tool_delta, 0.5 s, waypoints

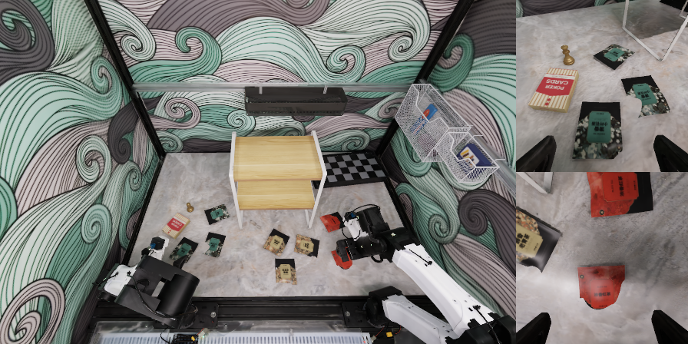R 327 798 322, -9 95 30, 97 2 23, 93. L -297 803 306, 35 49 80, 92 -1 -39, 92. Camera 890, 0 76 64, 100 0 0

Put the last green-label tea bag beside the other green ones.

R500500500500500500501 L500503501500500499501
